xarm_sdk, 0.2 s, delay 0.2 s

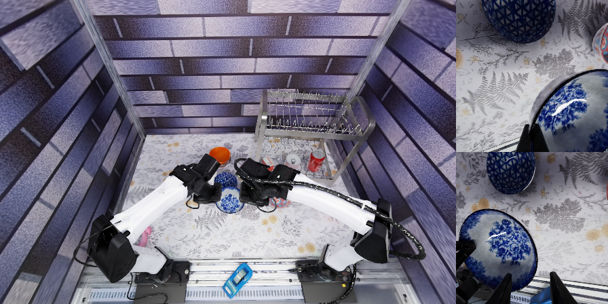R 206 -12 202, 24 28 -93, -10 -95 -31, 37. L 223 105 168, 15 -32 -93, -9 -95 31, 4. Camera -130 56 884, 64 0 -77, -1 -100 -1
right.set_servo_cartesian([206.1, -11.9, 202.2, -161.6, -11.5, -9.9])
right.set_gripper_position(340)
left.set_servo_cartesian([223.3, 104.8, 167.5, 161.5, -9.9, -2.4])
left.set_gripper_position(40)

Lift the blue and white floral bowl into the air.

right.set_servo_cartesian([212.2, -4.8, 179.0, -161.0, -11.4, -9.5])
right.set_gripper_position(342)
left.set_servo_cartesian([223.4, 104.7, 167.6, 161.4, -10.0, -2.4])
left.set_gripper_position(0)
